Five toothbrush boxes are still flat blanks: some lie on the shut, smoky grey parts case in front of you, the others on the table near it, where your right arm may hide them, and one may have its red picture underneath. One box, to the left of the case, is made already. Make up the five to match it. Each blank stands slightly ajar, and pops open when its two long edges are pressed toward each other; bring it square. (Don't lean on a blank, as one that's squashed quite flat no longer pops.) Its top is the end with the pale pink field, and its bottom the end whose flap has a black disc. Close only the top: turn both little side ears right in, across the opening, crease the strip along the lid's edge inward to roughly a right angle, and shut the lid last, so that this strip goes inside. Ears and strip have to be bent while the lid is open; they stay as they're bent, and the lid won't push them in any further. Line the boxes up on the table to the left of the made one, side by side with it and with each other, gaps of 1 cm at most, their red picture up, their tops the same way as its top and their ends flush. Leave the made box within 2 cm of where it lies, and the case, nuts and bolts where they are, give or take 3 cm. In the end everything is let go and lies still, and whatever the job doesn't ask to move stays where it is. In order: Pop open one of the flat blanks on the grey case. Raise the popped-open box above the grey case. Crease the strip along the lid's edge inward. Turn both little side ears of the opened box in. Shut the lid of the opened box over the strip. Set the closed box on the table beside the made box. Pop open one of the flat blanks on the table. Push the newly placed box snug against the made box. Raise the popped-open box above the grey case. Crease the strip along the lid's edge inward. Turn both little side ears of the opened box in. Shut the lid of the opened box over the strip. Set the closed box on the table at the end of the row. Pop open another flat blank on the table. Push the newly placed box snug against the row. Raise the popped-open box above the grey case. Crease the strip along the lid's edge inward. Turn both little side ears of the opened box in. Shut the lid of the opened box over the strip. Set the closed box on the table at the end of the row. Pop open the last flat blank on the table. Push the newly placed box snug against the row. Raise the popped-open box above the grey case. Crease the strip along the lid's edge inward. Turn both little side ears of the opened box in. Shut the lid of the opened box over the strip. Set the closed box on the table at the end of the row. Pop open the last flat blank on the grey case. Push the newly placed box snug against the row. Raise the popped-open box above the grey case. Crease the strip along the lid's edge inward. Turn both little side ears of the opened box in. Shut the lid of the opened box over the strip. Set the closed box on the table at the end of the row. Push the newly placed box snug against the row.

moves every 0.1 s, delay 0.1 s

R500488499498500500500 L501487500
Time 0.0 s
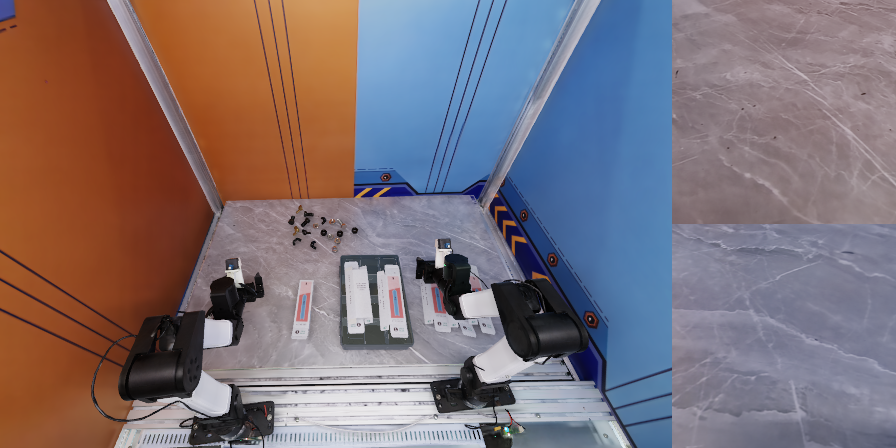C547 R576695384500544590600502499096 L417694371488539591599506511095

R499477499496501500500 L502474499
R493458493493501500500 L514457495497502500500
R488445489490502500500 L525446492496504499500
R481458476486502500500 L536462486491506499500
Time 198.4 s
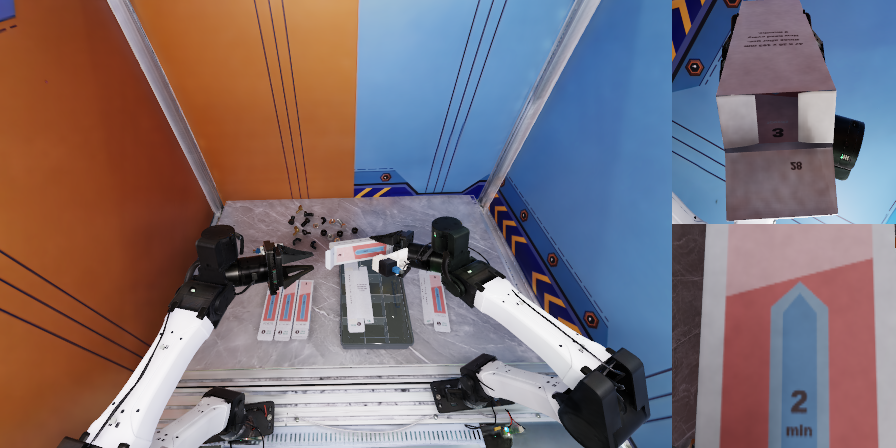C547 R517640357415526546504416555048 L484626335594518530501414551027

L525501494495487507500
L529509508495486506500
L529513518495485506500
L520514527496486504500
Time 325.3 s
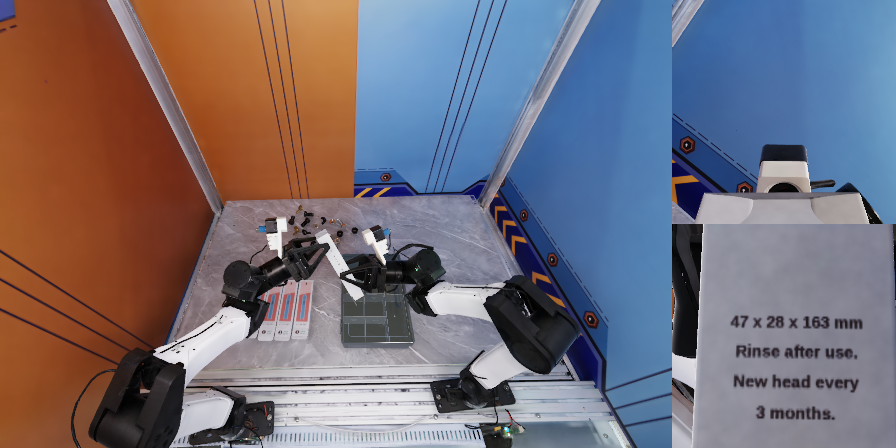C547 R497641340402481492482557580048 L491625350587471539516442421067

hold
hold
hold
hold
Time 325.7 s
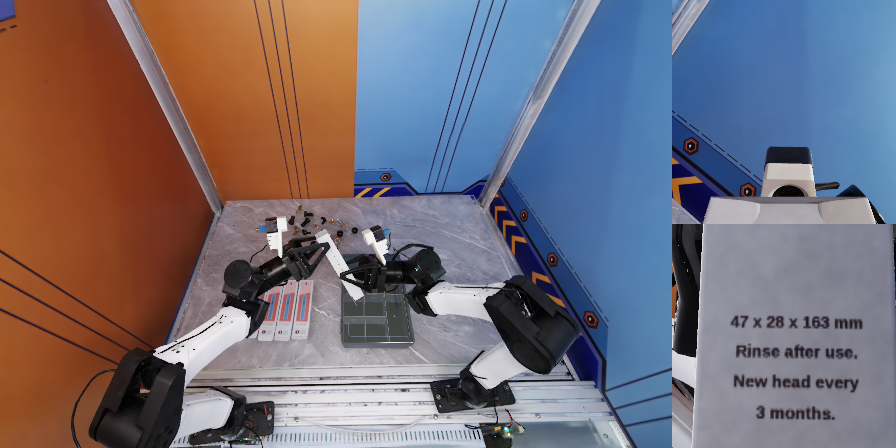C547 R497641340402481492482557580048 L491626350587471540517441421067

L500500499500501500469
L500500499500501500469
L500499500500500500482
L500500500500500500489
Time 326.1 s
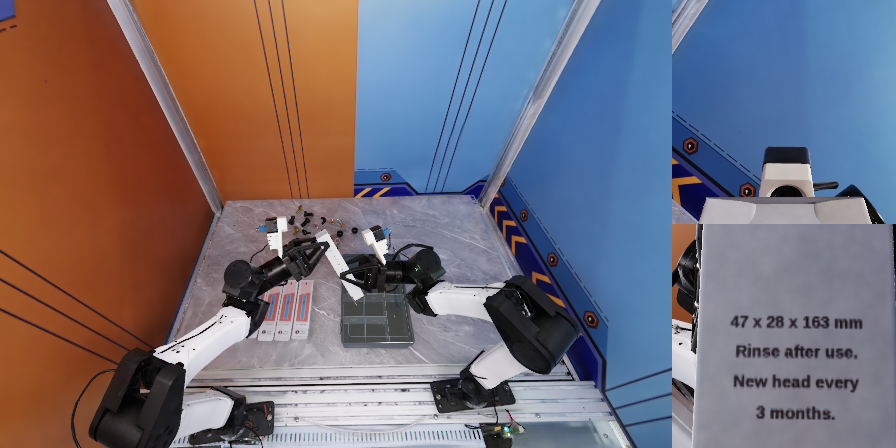C547 R497641340402482492482558580048 L491625350587471540517441421048

L500500500500500500489
L500500500500500500489
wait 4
R501500500501499500540
R501500500501500500540
R500500500501500501529
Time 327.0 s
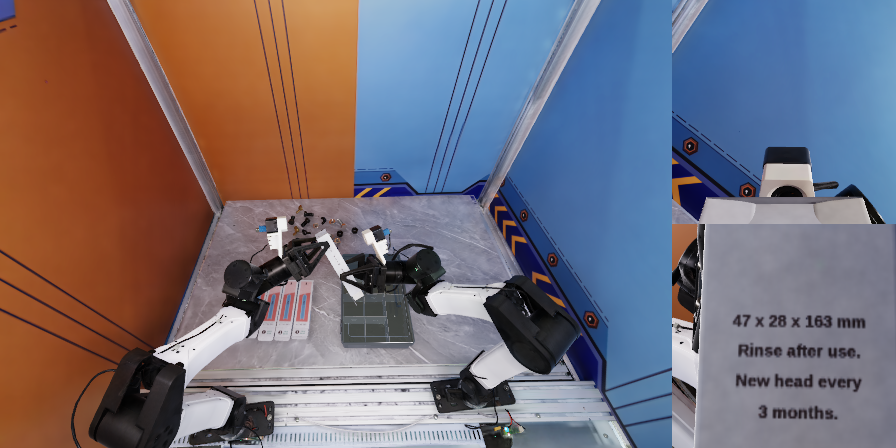C547 R497641339402482491482558580073 L491625350587471540517442421048

hold
hold
R500502502
R500504502
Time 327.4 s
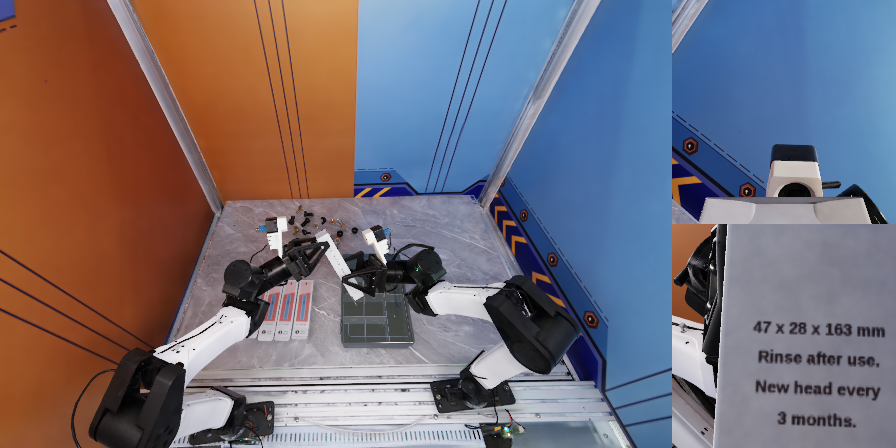C547 R497640339402481490481556581089 L491625350587471540517442421048

R500504502
R500504502
R500505502
R509506503
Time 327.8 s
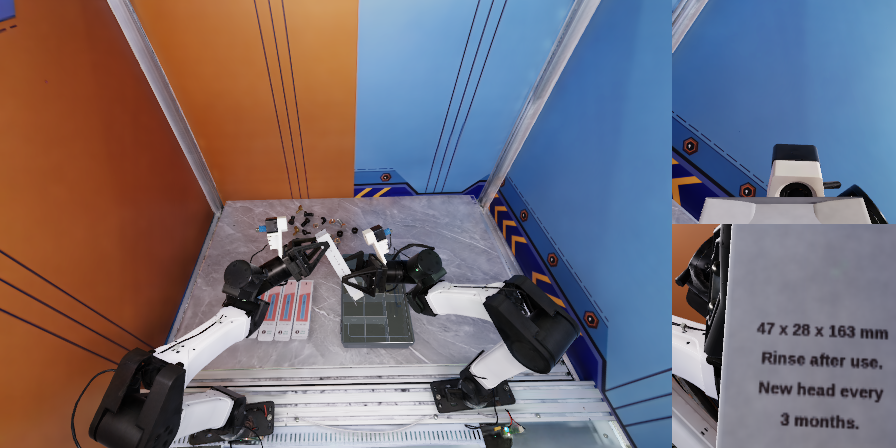C547 R497640339402480490481555581089 L491625350587471540517442421048

R519507504
R531508508498502499500
R539509511498504499500
R531505506
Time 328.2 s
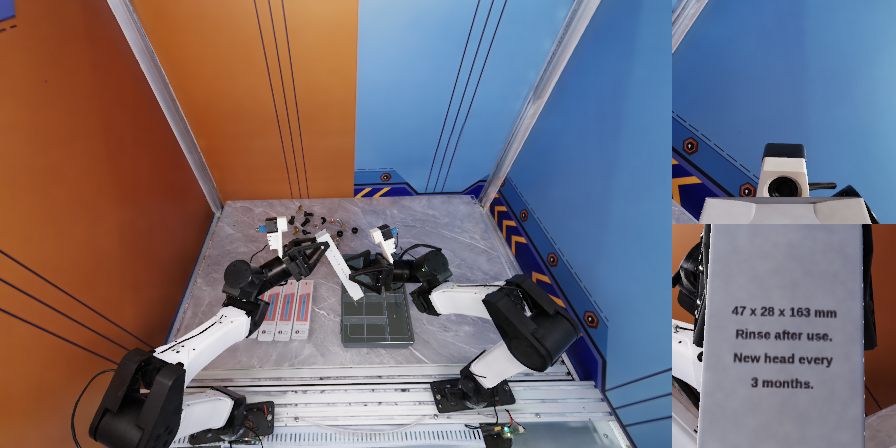C547 R503642342402481495484557581089 L491625350587471540517442421048

R529502508500503499500 L488505495499500501490
R529499512501505500500 L475510491
R524501510500505499500 L475511489499501502490
R525501515500507499500 L470515490496500506490
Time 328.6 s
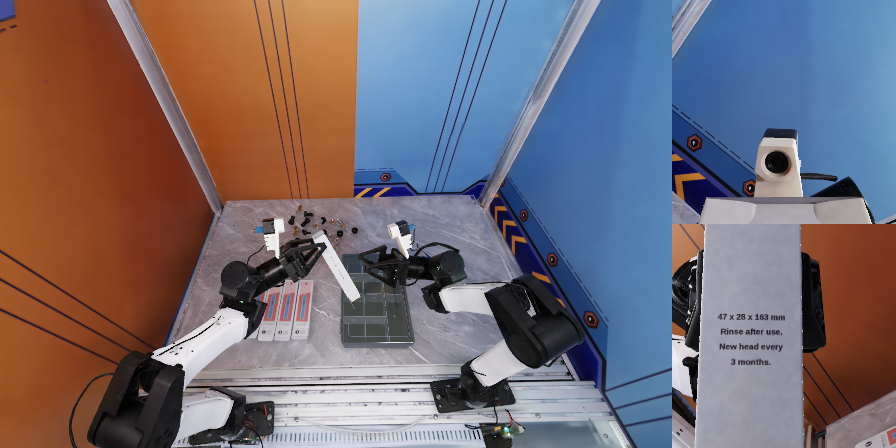C547 R513643348402481502491557582089 L488627350587472541519441422048

R524501517499508499500 L470517492493501509490
R522501516500508499500 L471520494492501510490
R521500517500509500500 L471529500487501514490
R519500516500508500500 L473538504483501517490
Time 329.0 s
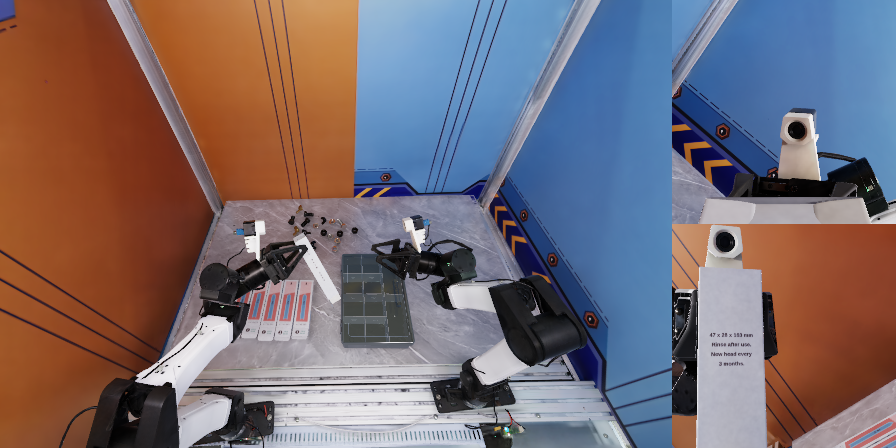C547 R520643355403481512499557582089 L477629350587480545525440424048

R514500511500505500500 L469539508482500520490
R508501506 L469534507483500521490
R502501501 L469535506482500521490
L468540504480500521490
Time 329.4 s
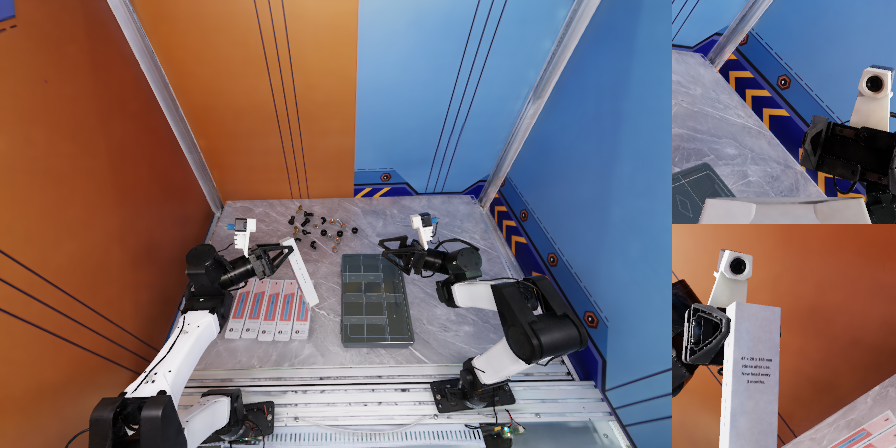C547 R525643358404481518504557582089 L466637356586503551540435435048

L468547504478500520490
L467550502477500520490
L467548500478500519490
L466544499479499520490
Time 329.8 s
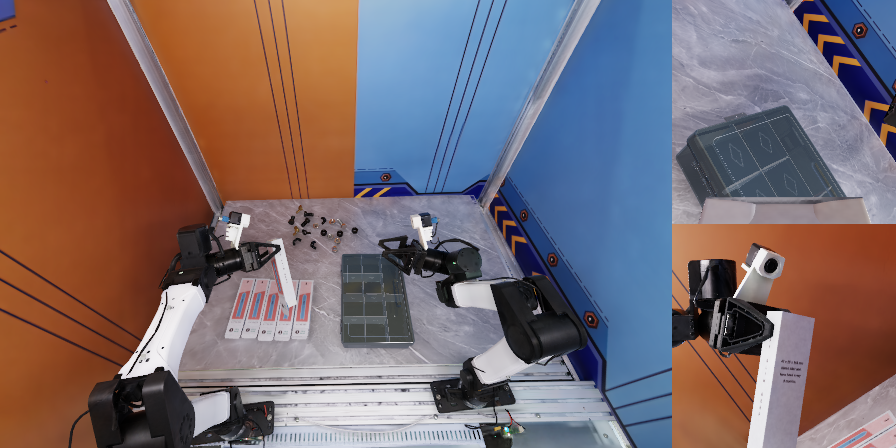C547 R525643358404480518504557582089 L455646362581529551556435448048

L466541499480499520490
L465539499480498520490
L464538500480498520490
L463537500480497520490
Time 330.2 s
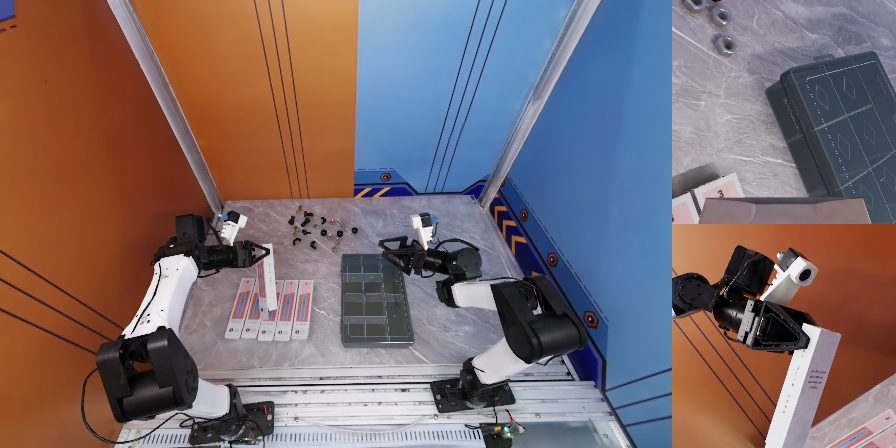C547 R525643358403481517504557582089 L444657366571553546570441461048

L463535501480497520490
L462535501480497520490
L461534502480496520490
L460534501480496520490
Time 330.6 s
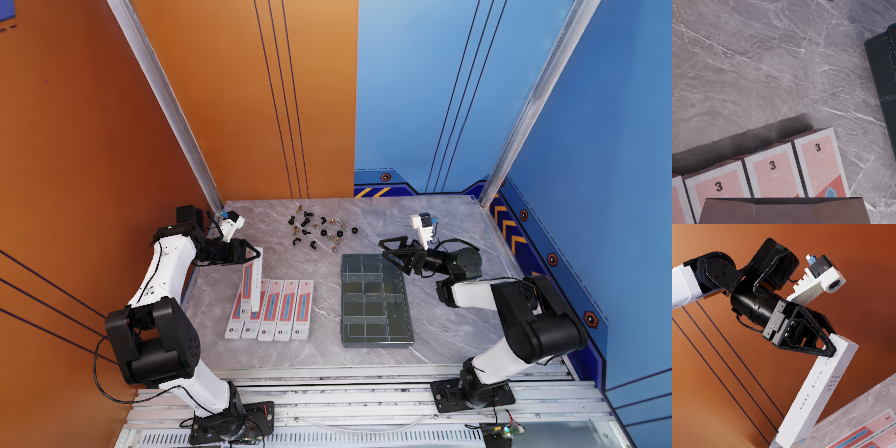C547 R525643358403481517504557582089 L433666370556574538583452472048

L459533501480495520490
L459532501480495520490
L458532501480494520490
L458532501479494520490
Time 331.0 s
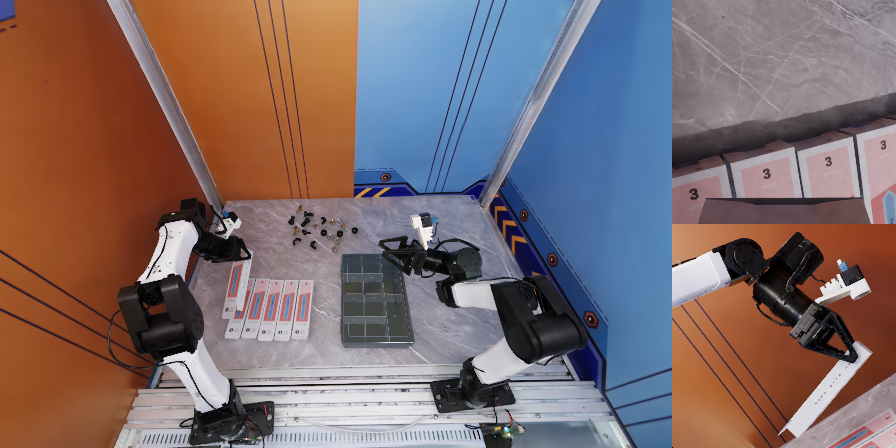C547 R525643358403481517504557582089 L421675375537589527593467482048

L459532500479494520490
L459532500479494520490
L472523493483495514490
L476526493484495512490
